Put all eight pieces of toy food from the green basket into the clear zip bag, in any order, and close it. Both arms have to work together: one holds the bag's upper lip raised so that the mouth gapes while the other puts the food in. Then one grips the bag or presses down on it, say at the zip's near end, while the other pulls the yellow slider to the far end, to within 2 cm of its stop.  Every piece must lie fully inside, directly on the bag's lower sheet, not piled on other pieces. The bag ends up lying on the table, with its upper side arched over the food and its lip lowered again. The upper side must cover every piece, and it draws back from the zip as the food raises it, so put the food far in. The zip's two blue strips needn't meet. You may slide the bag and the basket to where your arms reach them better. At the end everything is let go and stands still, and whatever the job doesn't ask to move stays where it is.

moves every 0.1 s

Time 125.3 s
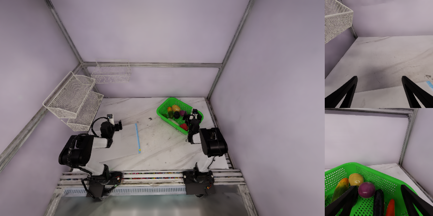C551 R563688392514510599599498486092 L405705380488539591599508510092

R503499495494503503494 L510493492496499499491
R505498490489506505494 L521485485492498498491
R506495489489507505500 L521482484492498498495
R508492488488509507495 L521479483490496497490
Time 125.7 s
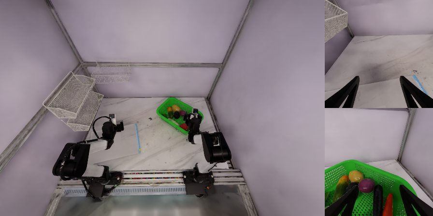C551 R564688390516519597599500484086 L412701376491543590600506507081

R510497487484511508495 L519484481486493497490
R509501488485510507500 L515488483487493498495
R510501486484511507494 L519487479486493498491
R511504483482512508494 L517490475484491499491
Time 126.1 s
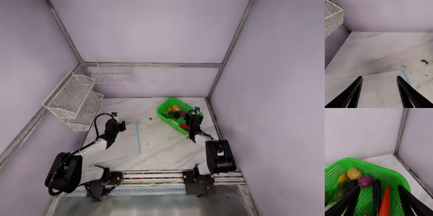C551 R565687387522533592597503476079 L420696371491554584600503509068

R510504485484511507500 L515491478486492499495
R510500483484511507500 L517489476487492499492
R510501481483512507500 L517491473485491499492
R509500483485510506500 L514492476487492500495
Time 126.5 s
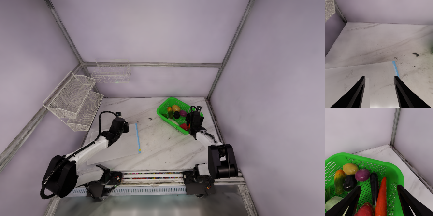C551 R567688383527549583594505467077 L429693365491565576599502510058

R510499481485511507492 L517492475487492499492
R510500478483512507492 L516497472485490500493
R510499481486511506500 L513499476487491501500
R511498480485512506500 L516499475487492500494
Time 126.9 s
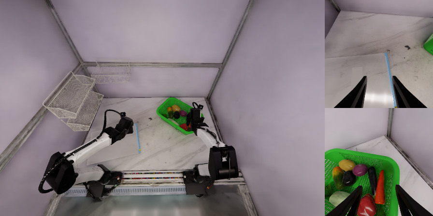C551 R568688380528563573591506460070 L438692359491574566599500513050

R512501477483513506500 L516501472486491500493
R512500480485511505500 L513499477488492501500
R512503480484511505493 L516499477488493501493
R512509478483511505493 L512500477488492501494
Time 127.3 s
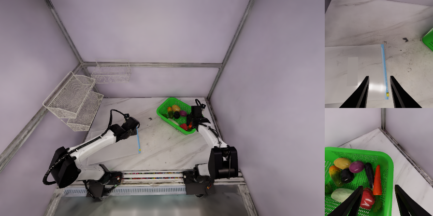C551 R570687376530573562587505451065 L446692353490582557598500517040

R510510479482511505500 L514500477488493501500
R507507483487508504500 L509499481491495501500
R505505485489507504500 L506499483492495501494
R505505485490506504500 L505499484492496501494
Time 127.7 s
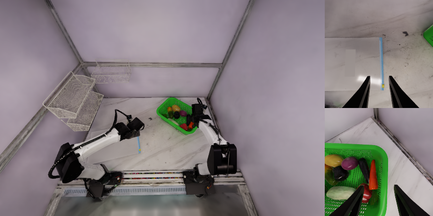C551 R572688372532580550583502445063 L451693348489586549598500521035

R505503488491506504500 L507498485493497501500
R505502489492505503500 L507498487493498501500
R504502490492504503500 L504498488494498501500
R503502490493504503500 L504498489494498501500
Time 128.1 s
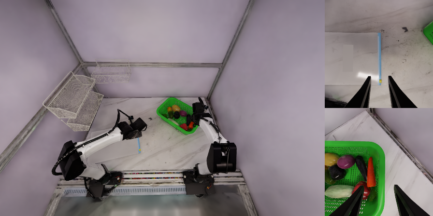C551 R573689370531584544581501442063 L454693346490589545597500523033

R503502491493504503500 L504498489495498501500
R503502491493504503500 L505498489495499501500
R503501492494504502500 L503498490495499502500
R503501493496503501500 L500498492496499502500
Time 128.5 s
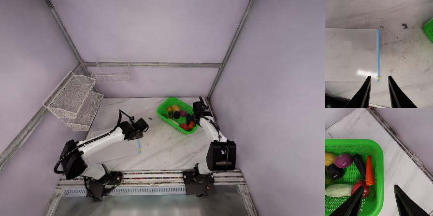C551 R573689369530586540580500440063 L456693344490590542597499524033

R502501494497502501500 L498498494497499502500
R502500495497502501500 L497498495498500503500
R502500495497502501500 L497497495498500503500
R503500495497502500500 L497497496498500503500
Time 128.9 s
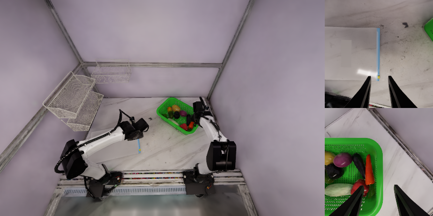C551 R574689369530587539579500439063 L456693343490591541597500525033

R502500497 L497498497
R501500498 L498499498
L498500498
hold
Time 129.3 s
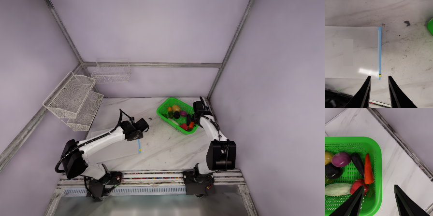C551 R574689368530588537579499439063 L455693342488591539597502525033

hold
hold
L500499502
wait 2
R506511509501500500494
R510523518501500500494
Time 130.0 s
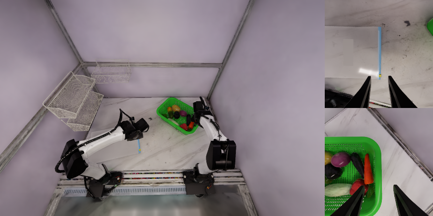C551 R575690369531588536578498438059 L456692342488591539597502525033

R511526521
R510530521
R508530519502497500500
R507530518502497501500
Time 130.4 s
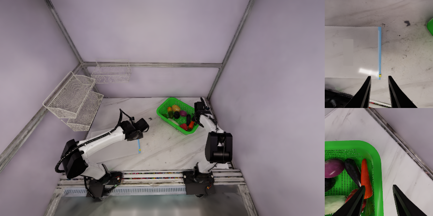C551 R579699374532588535577497436058 L456692342488591539597502525033

R506530517502497501500
R502521512502497501491
R499512507502496501491
R497505504502496501482
